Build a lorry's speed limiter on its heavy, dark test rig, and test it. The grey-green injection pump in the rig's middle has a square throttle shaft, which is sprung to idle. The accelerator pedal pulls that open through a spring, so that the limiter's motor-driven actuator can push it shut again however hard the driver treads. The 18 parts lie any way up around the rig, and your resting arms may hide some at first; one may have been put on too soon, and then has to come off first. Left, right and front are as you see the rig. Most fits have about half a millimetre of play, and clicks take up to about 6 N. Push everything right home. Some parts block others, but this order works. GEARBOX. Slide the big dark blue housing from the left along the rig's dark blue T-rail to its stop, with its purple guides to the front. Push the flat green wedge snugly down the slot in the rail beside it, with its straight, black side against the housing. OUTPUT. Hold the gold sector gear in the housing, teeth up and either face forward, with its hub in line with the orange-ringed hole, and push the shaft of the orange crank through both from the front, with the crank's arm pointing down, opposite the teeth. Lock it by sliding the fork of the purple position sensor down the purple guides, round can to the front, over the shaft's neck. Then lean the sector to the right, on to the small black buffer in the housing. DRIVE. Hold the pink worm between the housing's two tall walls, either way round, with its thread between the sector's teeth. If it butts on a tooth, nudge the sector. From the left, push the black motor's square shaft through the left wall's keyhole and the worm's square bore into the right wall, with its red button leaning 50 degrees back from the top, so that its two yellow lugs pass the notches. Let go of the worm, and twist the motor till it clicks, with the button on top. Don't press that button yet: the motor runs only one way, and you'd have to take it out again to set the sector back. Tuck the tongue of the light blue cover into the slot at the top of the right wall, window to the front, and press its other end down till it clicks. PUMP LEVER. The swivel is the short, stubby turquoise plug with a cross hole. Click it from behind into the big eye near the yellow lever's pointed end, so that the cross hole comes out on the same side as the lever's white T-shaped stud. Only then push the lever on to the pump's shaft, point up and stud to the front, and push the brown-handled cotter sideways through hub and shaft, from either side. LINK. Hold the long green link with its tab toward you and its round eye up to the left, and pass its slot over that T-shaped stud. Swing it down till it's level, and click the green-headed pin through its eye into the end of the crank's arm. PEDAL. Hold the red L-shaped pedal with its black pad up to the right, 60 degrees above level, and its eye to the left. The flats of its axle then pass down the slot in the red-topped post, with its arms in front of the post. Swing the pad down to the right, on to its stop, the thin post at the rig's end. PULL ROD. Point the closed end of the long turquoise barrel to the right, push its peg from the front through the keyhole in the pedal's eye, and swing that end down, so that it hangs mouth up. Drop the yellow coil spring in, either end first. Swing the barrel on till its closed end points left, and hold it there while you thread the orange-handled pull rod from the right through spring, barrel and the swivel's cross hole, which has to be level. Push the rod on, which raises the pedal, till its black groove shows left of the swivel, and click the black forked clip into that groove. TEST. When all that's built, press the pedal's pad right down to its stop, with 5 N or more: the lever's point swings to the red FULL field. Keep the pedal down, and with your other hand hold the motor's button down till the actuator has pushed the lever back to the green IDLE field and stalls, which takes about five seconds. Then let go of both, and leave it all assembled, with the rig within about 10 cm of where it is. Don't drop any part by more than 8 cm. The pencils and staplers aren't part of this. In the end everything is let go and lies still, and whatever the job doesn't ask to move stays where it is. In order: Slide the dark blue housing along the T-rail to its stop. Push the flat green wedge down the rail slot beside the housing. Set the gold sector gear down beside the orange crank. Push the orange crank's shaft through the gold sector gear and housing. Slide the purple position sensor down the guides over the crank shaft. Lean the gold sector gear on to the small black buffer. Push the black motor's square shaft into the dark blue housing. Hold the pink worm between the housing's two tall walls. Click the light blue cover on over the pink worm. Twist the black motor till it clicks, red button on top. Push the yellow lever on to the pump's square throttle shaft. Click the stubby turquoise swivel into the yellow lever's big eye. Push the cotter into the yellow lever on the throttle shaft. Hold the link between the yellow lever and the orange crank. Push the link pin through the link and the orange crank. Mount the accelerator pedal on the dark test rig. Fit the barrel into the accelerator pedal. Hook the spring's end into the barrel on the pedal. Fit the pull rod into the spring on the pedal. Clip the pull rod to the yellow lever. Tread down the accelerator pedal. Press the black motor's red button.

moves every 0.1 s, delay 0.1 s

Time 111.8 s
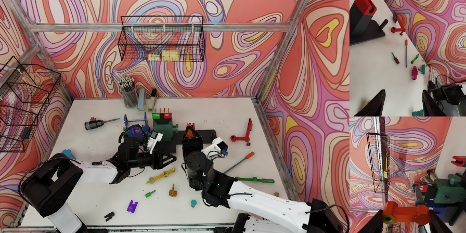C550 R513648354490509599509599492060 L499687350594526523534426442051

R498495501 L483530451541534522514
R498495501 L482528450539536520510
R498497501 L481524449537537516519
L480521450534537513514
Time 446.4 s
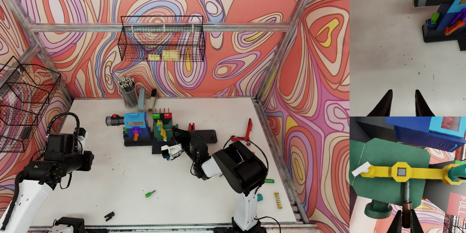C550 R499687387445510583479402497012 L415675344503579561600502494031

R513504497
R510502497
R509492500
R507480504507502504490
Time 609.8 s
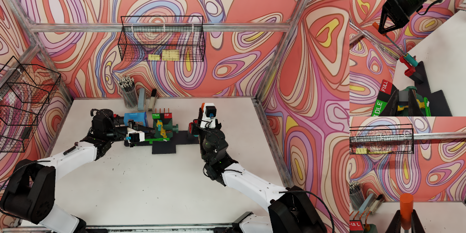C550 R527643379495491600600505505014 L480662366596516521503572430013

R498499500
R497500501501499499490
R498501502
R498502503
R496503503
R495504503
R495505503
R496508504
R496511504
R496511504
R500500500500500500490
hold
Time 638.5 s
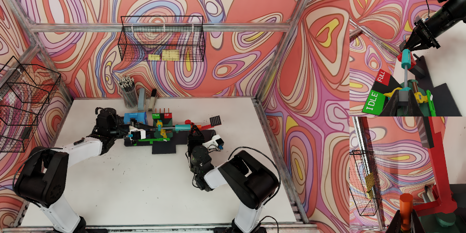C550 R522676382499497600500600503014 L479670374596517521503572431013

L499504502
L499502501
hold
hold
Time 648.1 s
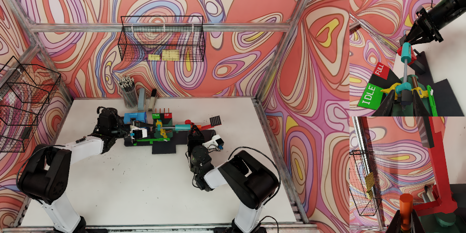C550 R522676382499497600500600503014 L479673377595519524504571429024

R507500501 L481497491
R507499501 L477493488501503499500
R507499501 L479489487503504499500
R507499501 L482487487504504498500
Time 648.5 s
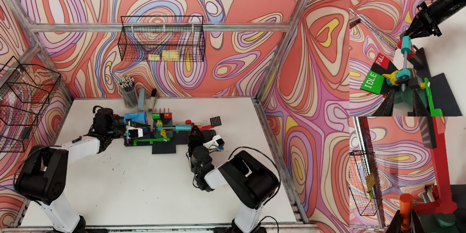C550 R522676382499497600500600503014 L474674377594521526504569427024

R506499501500501500514 L490489488503504498500
R506500501500501500514 L495493489502504498500
R506499501500502500511 L499494489502505499500
R505495501501502502500 L500494490502504499500
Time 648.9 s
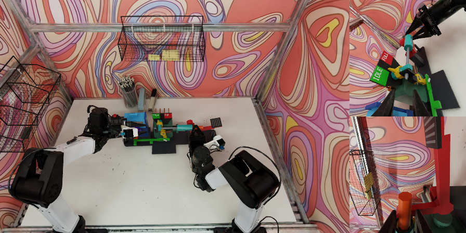C550 R523677382498498600502600502026 L469672377594520526505569428024

R504494494502502503500 L500494490502504499500
R504493487502503503500 L500492491503504498500
R504493478502503503500 L500493492503504498500
R505494473502503503500 L500496495502502499500
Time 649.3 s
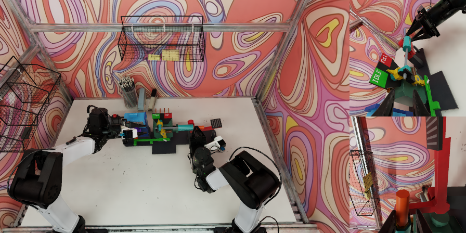C550 R524678380499499600503600501027 L469671375595520524504570429024

R502493474502502503500 L499498498
R501489478503501504500
R501486486504501505500
R502486493505501505500
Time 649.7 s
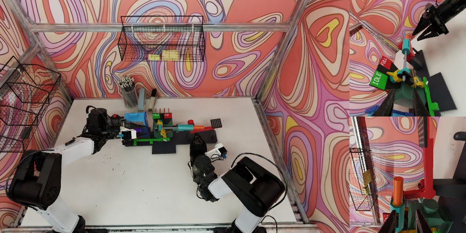C550 R524680372498501600505600499027 L469671374595519523503570429024

R502487497504502505500
R502488498504502504500
R501489499504501504500
R501489499504501504500
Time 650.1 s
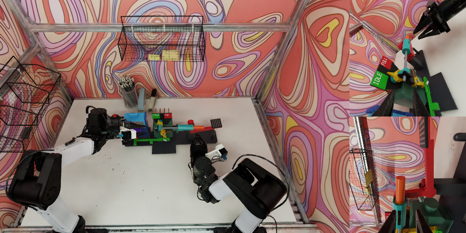C550 R524679371499500600504600500027 L469671374595519523503571430024

R501490499503501504500
R500492499502501503500
R500494499
R500497500
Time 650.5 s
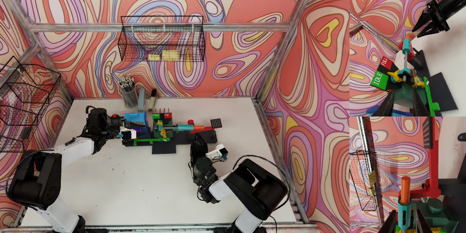C550 R524677371500498600502600502027 L469671374595519523503571430024

hold
hold
hold
R511490503501503498500 L493499511495492505490
R522481505503507494500 L486499522490484511490
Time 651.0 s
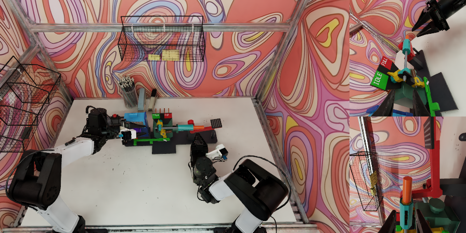C550 R524676371500497600501600503027 L469671374595519524503571429022

R537464504505511492500 L474490533489475517480
R547456502506514490500 L464483539491469521484
R551453497506515488500 L451487536492464525500
R550457495504515487500 L442495533491461527500
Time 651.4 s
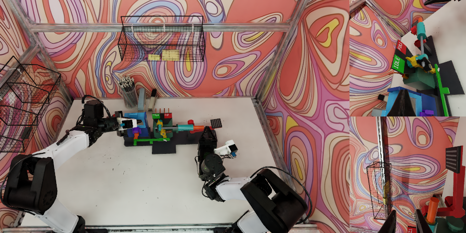C550 R535662371510487599502599513027 L462664384584533543510568428000

R540475502496511484500 L434504525490462529500
R530489510489507482500 L430507519490463529500
R516514527476498482492 L438506511493469525500
R506534539465491484492 L449502505495475521500
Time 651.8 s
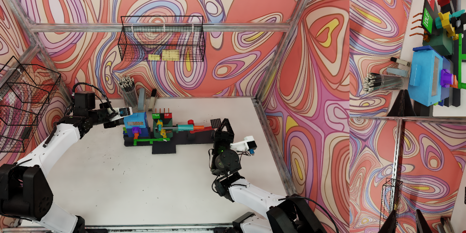C550 R551649370524482596512598515025 L444662392554553566519568429000

R504557541454487490488 L468502502497485513500
R505574535446485497492 L482501502499492507500
R508582520442485507484 L491499502500497504500
R510582505440487514488 L496498501501498503500
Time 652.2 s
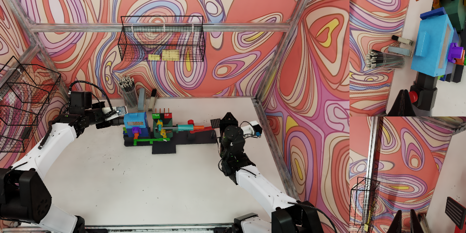C550 R556656383518514597520596482006 L435663392536561570522568430000

R498568496445486522500 L498498501
R486555493450485527500 L498497501
R471543497457483529500 L499498500
R464534502463482529500 L500498500
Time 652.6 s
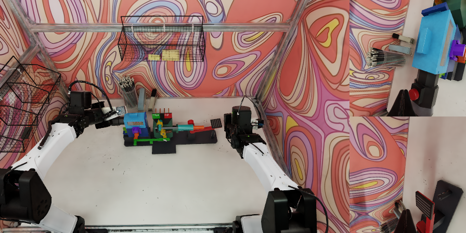C550 R558669388500558581508581442000 L434663392534561571521568430000

R464526505469484527500 L500498500
R468519506474487525500
R477518505481492520500
R485518505486495516500
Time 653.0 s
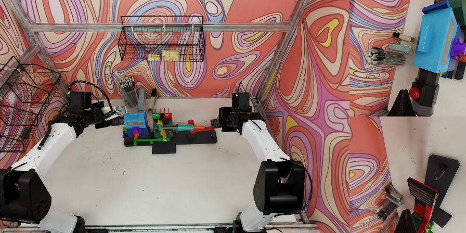C550 R549675393474574562500564423000 L434663392533562571521569431000

R493523501489497510500 L500498500
R499523501492499505500 L500498501
R501517500494500503500 L500498501
R502511500496500502500 L501498501
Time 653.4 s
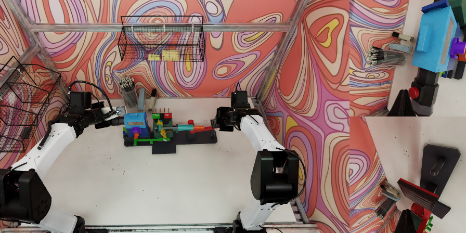C550 R546680394466577555498557418000 L434664392533562571521569430000

R502510500496500502500 L501498501
R502510500496500502500 L501497501
R502510500496500502500 L500498501
R503509500497501502500
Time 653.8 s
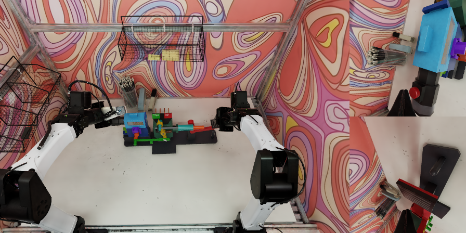C550 R546680394466577554498557418000 L434663392533562571521569431000

R502507500497501501500
R501504499
R500502499
hold
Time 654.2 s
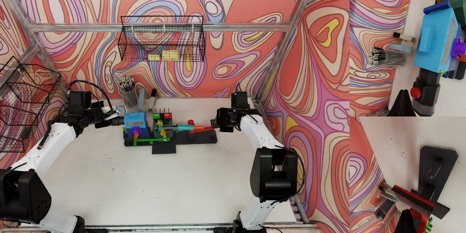C550 R547682394465578553496555417000 L434663392533561572521569431000

hold
hold
hold
hold
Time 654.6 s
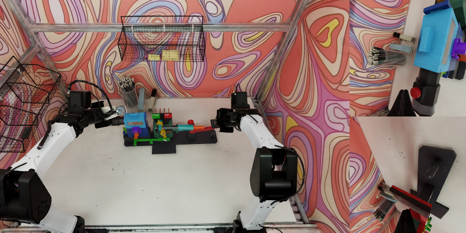C550 R547682394465578552496554416000 L434663392533561572521569431000

hold
R500502503502500500500
R501505506503499500500
R502512506504499500500
R502520505503500500500
R502527502
